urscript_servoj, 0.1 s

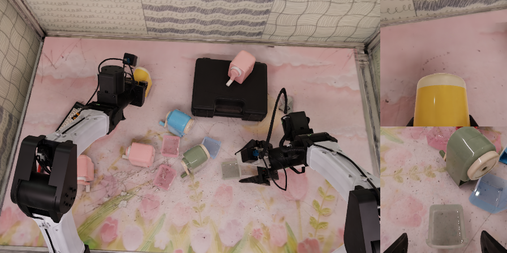R joints 11 104 58 -41 -52 -86, 279 -117 68, -11 78 -62, 99 13 -1, 75. L joints -9 119 72 7 5 3, 535 206 62, 74 -21 -64, -24 -97 4, 47. Camera 77 22 911, 35 1 -94, 5 -100 0
servoj([0.1835, 1.8184, 1.0166, -0.7088, -0.9047, -1.5017]) # right
rq_move(50) # right
servoj([-0.1641, 2.0780, 1.2627, 0.1151, 0.0833, 0.0457]) # left
rq_move(128) # left

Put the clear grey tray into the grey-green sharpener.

servoj([0.1834, 1.8186, 1.0200, -0.7095, -0.9025, -1.5016]) # right
rq_move(49) # right
servoj([-0.1563, 2.0859, 1.2698, 0.1567, 0.0124, 0.0382]) # left
rq_move(253) # left
